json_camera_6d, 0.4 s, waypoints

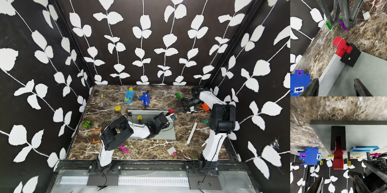R 247 94 910, -72 42 55, -3 77 -63, 43. L 146 152 886, 46 -32 83, 51 86 5, 52. Camera 883, 1 -63 -77
{"right": {"position": [0.247, 0.094, 0.910], "rotation": [0.694, 0.472, 0.543, -0.031, 0.774, -0.633], "gripper": 0.043}, "left": {"position": [0.146, 0.152, 0.886], "rotation": [0.726, -0.406, -0.555, 0.515, 0.856, 0.047], "gripper": 0.052}}

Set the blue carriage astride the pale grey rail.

{"right": {"position": [0.247, 0.094, 0.910], "rotation": [0.694, 0.472, 0.543, -0.031, 0.774, -0.633], "gripper": 0.043}, "left": {"position": [0.084, 0.020, 0.906], "rotation": [0.500, -0.801, -0.328, 0.761, 0.588, -0.275], "gripper": 0.053}}
